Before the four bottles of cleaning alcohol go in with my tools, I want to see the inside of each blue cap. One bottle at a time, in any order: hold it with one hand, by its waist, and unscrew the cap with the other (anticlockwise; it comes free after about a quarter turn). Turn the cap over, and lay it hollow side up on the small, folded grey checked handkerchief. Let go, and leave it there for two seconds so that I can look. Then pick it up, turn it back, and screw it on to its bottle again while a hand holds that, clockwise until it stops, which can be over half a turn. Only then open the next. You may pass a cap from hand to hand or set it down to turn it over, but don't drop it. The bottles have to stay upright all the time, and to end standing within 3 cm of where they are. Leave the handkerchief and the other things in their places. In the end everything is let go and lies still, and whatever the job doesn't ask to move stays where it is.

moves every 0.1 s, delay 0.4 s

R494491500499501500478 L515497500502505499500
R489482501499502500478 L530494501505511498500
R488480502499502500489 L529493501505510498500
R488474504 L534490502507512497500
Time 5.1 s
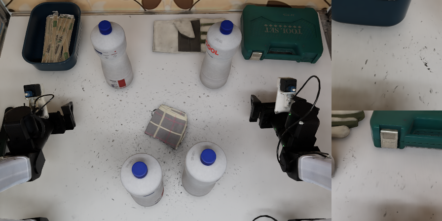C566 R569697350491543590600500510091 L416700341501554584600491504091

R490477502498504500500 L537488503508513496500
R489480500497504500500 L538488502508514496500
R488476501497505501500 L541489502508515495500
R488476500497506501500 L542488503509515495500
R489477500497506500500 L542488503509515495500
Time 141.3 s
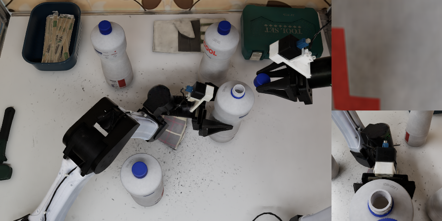C566 R543644330415552510510499599030 L540680329597485482482500402077

R493514503499497494490
R494516503498498494490
R497518503498499495490
R498519503497500496490
R497517503498500497490
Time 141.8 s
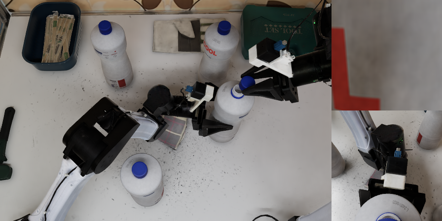C566 R536646329418557502501498600030 L540680329597485482482500402077

R497514503
R497512503
R498513502499500497490
R500511501499500496490
R500508501500500496490
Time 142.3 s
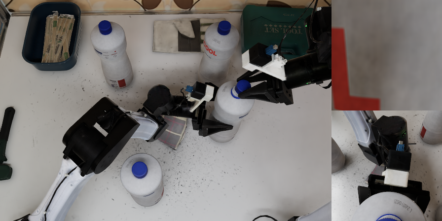C566 R536650329419559501501500600030 L540680329597485482482500402077

R501505501500500497490
R501504501500500497490
R500503501500500497490
R500503501500500497490
R501503501
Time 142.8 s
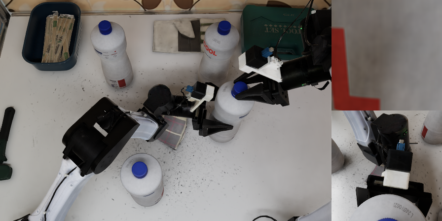C566 R535653329419559500500500600030 L541680329597486482482500402077

R501503501
R501503501
R501503501
R501503501
R501503501
R500502501
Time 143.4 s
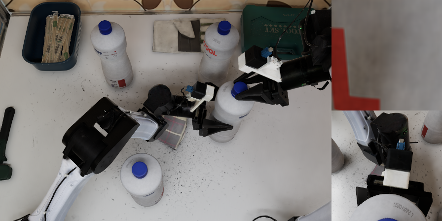C566 R535653329419559500501500600030 L541680329597486482482500402077

R500502501
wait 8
R501505500
R500509500
R500509500499508500490 L500500500500499500490
R500509501499516499490 L500499500500498500490
R501509502498521499490 L500498500
R502509503496522498490 L500497501499497500490
R502509503494522498490 L500496501499497500490
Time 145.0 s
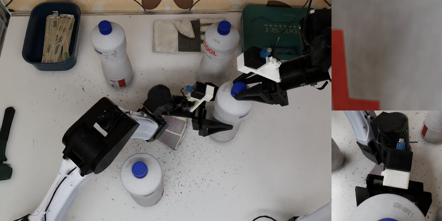C566 R535653329419559502501499600030 L540680329597486482482500402077

R503509503494522498490 L501495501499497500490
R503507503494525499490 L501493501499497500490
R503506503495528500490 L501492501500497500490
R503503503495530500490 L500490501500497500490
R504501503495530501490 L500488502500497500490
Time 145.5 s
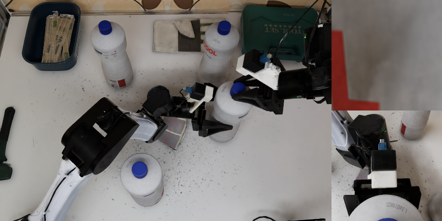C566 R534653330422559522525496597030 L540680329598485485485500401077

R504498503495530502490 L500486503499496500490
R504496503495531502490 L500483503500496499490
R504494503497531503490 L500482504499496499490
R506492504499532502490 L501481505499496498490
R508491505500534503490 L502481506499495498490
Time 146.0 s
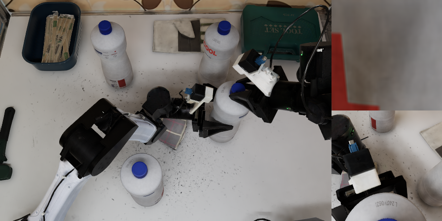C566 R534654331433561543552496585030 L540680329598486488488500401077

R512491508499537504490 L503481509498492497490
R515490510500540505490 L504482512498490497490
R517490511501542506490 L505482514498488497490
R517490511502543507490 L505483515499487497490
R518490511502542506490 L505483515499487497490
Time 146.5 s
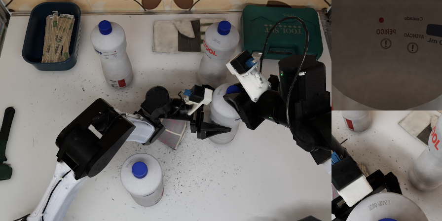C566 R532654329449564558573495569030 L539680327598488485485501401077

R518491511503543506490 L505484516499487496490
R518491512503543506490 L505484517499486496490
R519491512504544506490 L505484517499486496490
R519491511505544506490 L506485517500485496490
R520491510506544506490 L506485516500485496490
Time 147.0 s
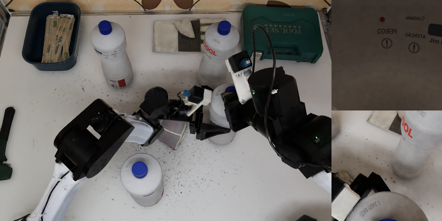C566 R532654330475565571593494537030 L538680327598489486486500401077

R520491508507543505490 L506486515501485497490
R519491506507535505490 L506486514501487497490
R519491505507529505490 L506486513502487497490
R518492505507523505490 L506488513502488497490
R516493505507519504490 L506490513502488496490
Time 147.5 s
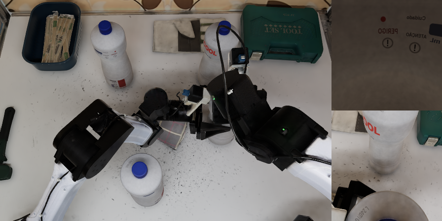C566 R533654331504566575600493501030 L538680328599488491491498400077

R515495505507518504490 L505493513502489496490
R514497505506516503490 L504495513502489496490
R512499505505515503490 L504498513502489496490
R510501505505514502490 L503500513503490496490
R509502505504513502490 L502502512503491496490
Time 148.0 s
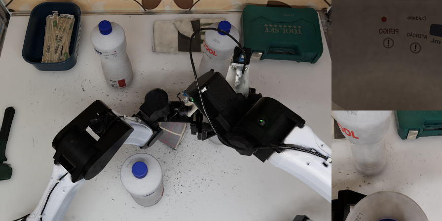C566 R534654331516565574599494484030 L538680328599489493493497400077

R509503505504513502490 L502504512503491496490
R509503505504511502490 L502504512503491496490
R509503505504510502490 L502503513502491496490
R509503506503509502490 L502503513502491496490
R508503506503508502490 L502503513502491496490
